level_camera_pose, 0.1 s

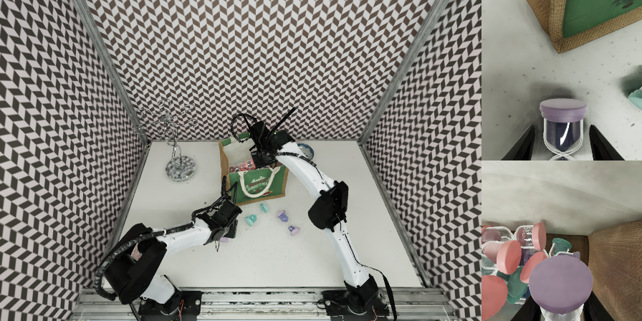R 84 731 594, -4 89 45, 95 -11 30, 35. L -69 860 371, 9 89 45, 98 0 -18, 56. Camera 883, -1 77 63, 100 1 0
R521683399496589545595489530035 L483715343509589545598500482056

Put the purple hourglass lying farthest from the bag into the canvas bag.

R523687398502591542594484530052 L483716343508589544598500481018
